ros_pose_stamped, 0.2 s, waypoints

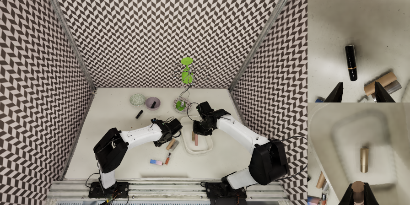R 286 -184 99, 18 14 -97, -14 -98 -16, 17. L 253 32 73, 32 4 -95, 41 -91 11, 46. Camera -115 70 877, 63 0 -78, 0 -100 0
right_pose: {position: {x: 0.2858, y: -0.1838, z: 0.0988}, orientation: {x: -0.991, y: 0.077, z: -0.083, w: 0.076}}
right_gripper: {position: 0.0169}
left_pose: {position: {x: 0.2535, y: 0.0322, z: 0.0731}, orientation: {x: 0.962, y: 0.217, z: 0.164, w: 0.018}}
left_gripper: {position: 0.0465}

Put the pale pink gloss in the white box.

right_pose: {position: {x: 0.2781, y: -0.2045, z: 0.0878}, orientation: {x: -0.992, y: 0.080, z: -0.092, w: 0.023}}
right_gripper: {position: 0.0000}
left_pose: {position: {x: 0.2565, y: 0.0439, z: 0.0664}, orientation: {x: 0.951, y: 0.251, z: 0.175, w: -0.035}}
left_gripper: {position: 0.0457}
